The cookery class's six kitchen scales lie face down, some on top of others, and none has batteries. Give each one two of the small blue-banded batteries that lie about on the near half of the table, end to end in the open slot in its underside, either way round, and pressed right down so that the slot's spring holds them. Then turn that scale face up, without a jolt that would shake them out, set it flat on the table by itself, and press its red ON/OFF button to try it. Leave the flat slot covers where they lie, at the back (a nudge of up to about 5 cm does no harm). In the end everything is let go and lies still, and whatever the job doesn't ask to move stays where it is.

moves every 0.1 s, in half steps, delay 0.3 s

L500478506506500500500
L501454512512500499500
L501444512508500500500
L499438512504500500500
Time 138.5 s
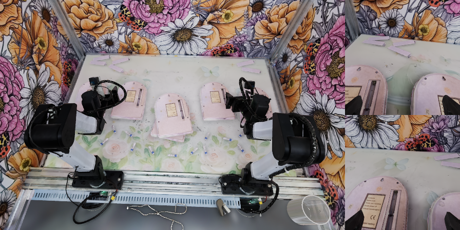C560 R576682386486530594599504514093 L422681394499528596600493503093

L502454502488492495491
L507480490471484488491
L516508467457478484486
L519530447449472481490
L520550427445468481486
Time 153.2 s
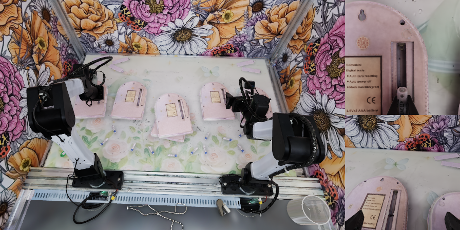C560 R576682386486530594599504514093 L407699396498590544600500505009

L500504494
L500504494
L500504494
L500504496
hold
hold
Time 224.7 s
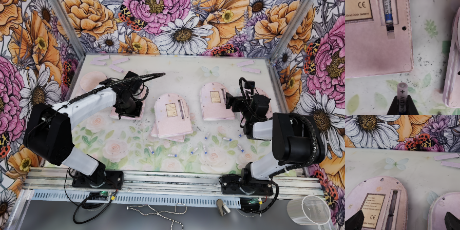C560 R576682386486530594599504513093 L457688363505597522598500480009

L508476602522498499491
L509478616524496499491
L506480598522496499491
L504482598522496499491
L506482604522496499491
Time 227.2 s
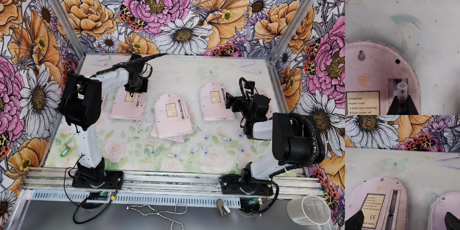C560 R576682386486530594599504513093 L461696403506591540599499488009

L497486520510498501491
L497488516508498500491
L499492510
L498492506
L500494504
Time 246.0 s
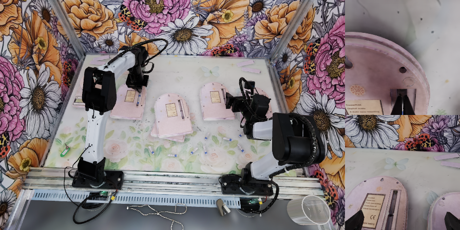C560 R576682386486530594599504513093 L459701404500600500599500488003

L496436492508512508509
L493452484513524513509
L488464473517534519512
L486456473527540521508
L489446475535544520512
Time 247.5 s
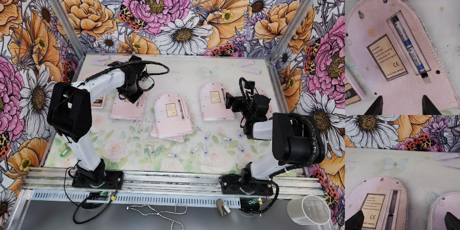C560 R576682386486530594599504513093 L452687384485594530575530442047

L489470479543544518508
L491474478541544518512
L493476478541544518508
L493482478541544518512
L493486476541544518508
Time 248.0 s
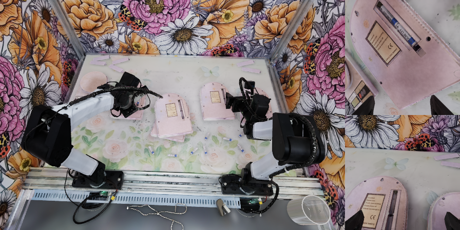C560 R576682386486530594599504513093 L447686372487585550550550429068

L495494480541544518512
L497498484543544518508
L502502496543544516509
L506500506543544516506
L515490517543546514500
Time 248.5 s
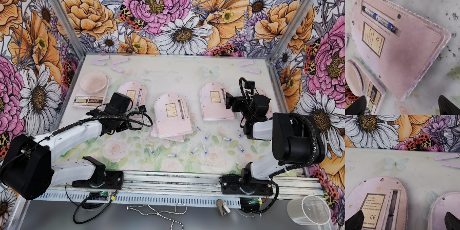C560 R576682386486530594599504513093 L444690363493577564524563427085

L519480525543546512500
L520474533540534504500
L522472537536522498500
L522474537532514494500
L520476535530508492500
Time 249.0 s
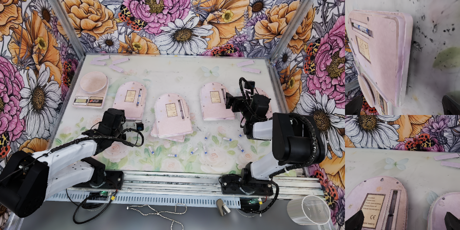C560 R576682386486530594599504513093 L442697359502567575496575434092

L516474533530504490500
L514474533529502488500
L512470531527502488500
L509468524523500489500
L507470516520500491500
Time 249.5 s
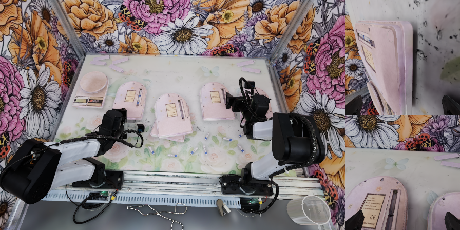C560 R576682386486530594599504513093 L444699363507560579489580440092

L507472510518500491500
L506476508514500491500
L504480506512500493500
L504480506512500493500
L504482504512500493500
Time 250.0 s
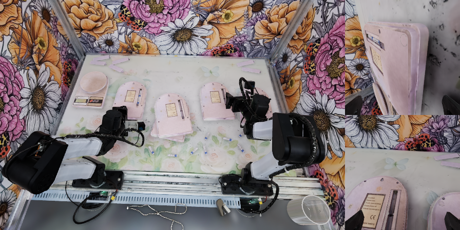C560 R576682386486530594599504513093 L445698366508556583491583445092

L504484504510500493500
L504486506508500496500
L502490504
L502496502
hold
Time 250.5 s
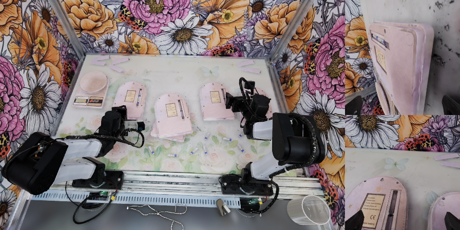C560 R576682386486530594599504513093 L445696366509552585492585449092

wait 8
L500502504
L501500510
L503500514502500500500
L505494520508502498500
L505488526514502495500
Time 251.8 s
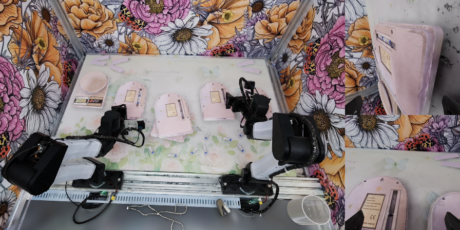C560 R576682386486530594599504513093 L445695367509550586493586450092

L506482530516502495500
L506482528518502497500
L508484528518502497500
L506486528518502499500
L504486528518502499500
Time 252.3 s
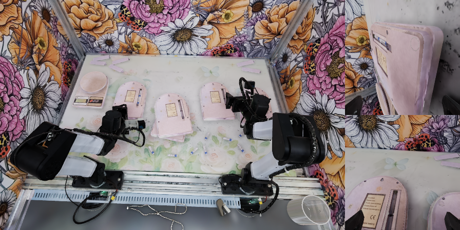C560 R576682386486530594599504513093 L445697369509549587494587451092

L503484526518502499500
L503486524516502499500
L503490518514502501500
L501492516512502501500
L501494512508502502500
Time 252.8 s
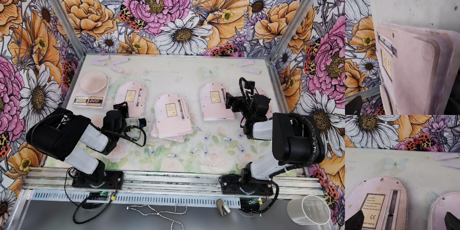C560 R576682386486530594599504513093 L446698373510544589495590457092

L499494510
L498494506
L500496506
L500494504502502502460
L500494504502502502460
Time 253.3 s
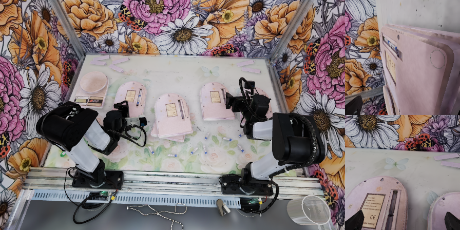C560 R576682386486530594599504513093 L446697374510540591496592461092

L500490502504500502460
L500486502504500502460
L500478502506500502460
L500470502504500502472
L498476498496500504475
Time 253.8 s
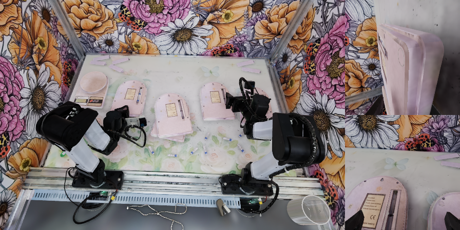C560 R576682386486530594599504513093 L446698374510541591495591460036

L496486496486500507478
L496480498482500509480
L499458510484500507480
L499434516488500507480
L499412522492500504490
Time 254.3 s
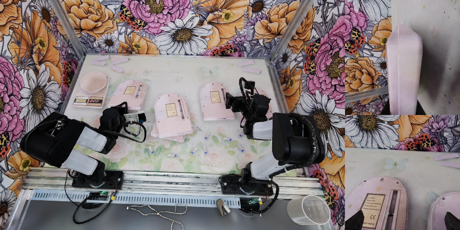C560 R576682386486530594599504513093 L447688375511533594498594467021

L501396522
L503378526
L503390522518490499490
L499410518528478498490
L499442518536466498490
